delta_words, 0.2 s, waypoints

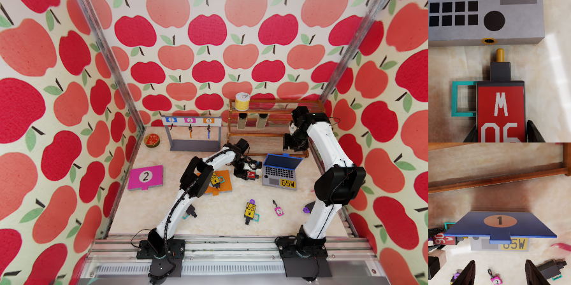R 372 681 526, 3 98 20, 99 0 -16, 52. L 180 873 493, 48 87 -10, -19 -1 -98, 44. Camera 889, 0 77 64, 100 0 0

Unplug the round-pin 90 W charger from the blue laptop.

R right 0 open 1 L right 1 up 6 near 1 tipaway 0 close 44
